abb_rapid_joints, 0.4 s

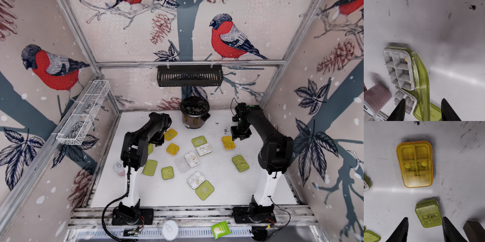R joints 4 115 104 -81 1 0, 379 -283 124, -2 -1 -100, 6 -100 1, 42. L joints -18 126 104 -80 -21 -23, 382 244 67, -6 42 -91, 4 -91 -42, 42. Camera -118 50 887, 65 0 -76, -1 -100 -1
T_ROB_R: MoveAbsJ [3.6,114.9,104.2,-80.9,0.9,0.0], vmax, fine, tool0;
T_ROB_R: g_MoveTo 41.9;
T_ROB_L: MoveAbsJ [-17.7,126.4,104.3,-79.7,-20.7,-22.9], vmax, fine, tool0;
T_ROB_L: g_MoveTo 41.8;

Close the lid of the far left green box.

T_ROB_R: g_MoveTo 41.5;
T_ROB_L: MoveAbsJ [-14.5,123.9,101.9,-78.9,-20.1,-22.9], vmax, fine, tool0;
T_ROB_L: g_MoveTo 42.4;
